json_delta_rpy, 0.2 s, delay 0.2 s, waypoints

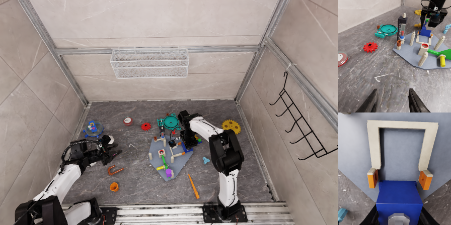R 347 -158 45, 0 2 -100, 95 32 0, 48. L 283 221 135, 53 -73 -43, -80 -60 1, 40. Camera -104 -50 896, 64 0 -77, -2 -100 -1

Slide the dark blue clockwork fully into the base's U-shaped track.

{"right": {"position": {"x": 0.4, "y": 0.2, "z": 2.0}, "rotation": {"roll": 0.5, "pitch": -0.3, "yaw": -0.2}, "grip": 0.41}, "left": {"position": {"x": -0.1, "y": 0.0, "z": 0.0}, "rotation": {"roll": -0.2, "pitch": 0.0, "yaw": 0.0}, "grip": 0.43}}
